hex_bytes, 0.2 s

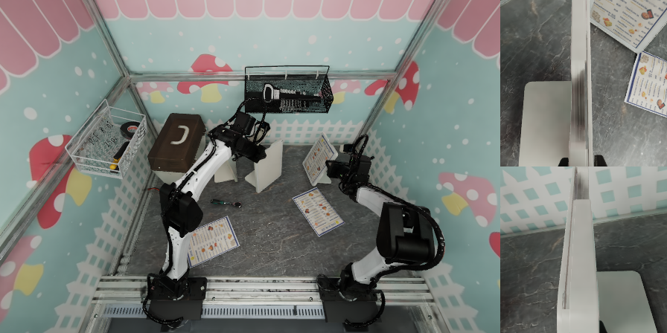R 358 710 588, -22 43 88, 95 28 10, 12. L 50 623 556, 54 76 35, 69 -17 -70, 12. Camera 881, 0 78 62, 100 0 0

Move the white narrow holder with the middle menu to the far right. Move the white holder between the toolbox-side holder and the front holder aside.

7F97FC7FB7F67F27F3FFF79B8C98286807C29A4FFF
